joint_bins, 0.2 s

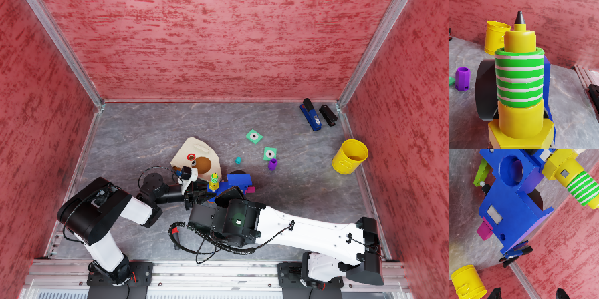R joints 77 85 81 -77 47 -49, 184 -67 245, 74 -8 -67, 59 55 59, 34. L joints -29 103 22 77 53 -11, 241 13 138, 13 -99 -5, -96 -14 23, 36. Camera -83 -38 924, 52 1 -85, 1 -100 -1

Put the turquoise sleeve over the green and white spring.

115 134 138 126 119 145 91 128 128 128 128 128 128 0
